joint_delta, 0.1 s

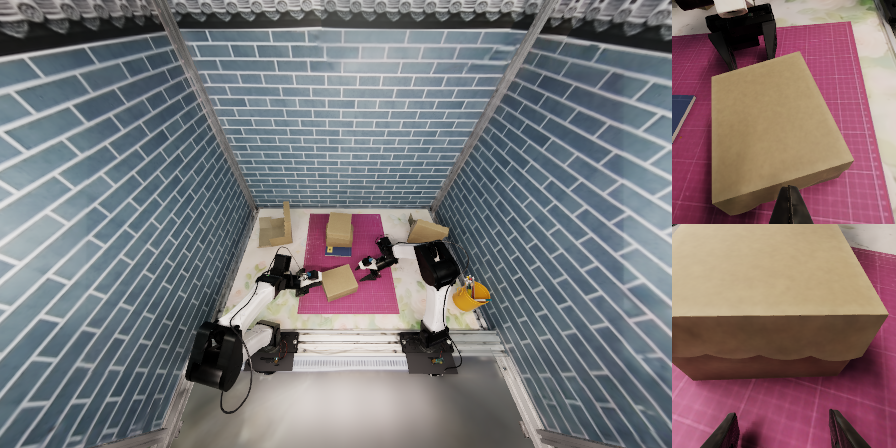R joints 18 118 63 -33 -61 -91, 280 -62 26, -25 84 -49, 95 31 5, 55. L joints -12 63 29 -25 51 62, 197 131 109, 15 -83 -53, -99 -9 -14, 2. Camera -123 62 884, 64 -1 -76, 0 -100 1

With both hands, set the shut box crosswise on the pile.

R506533529458467477501 L570543422650575529499
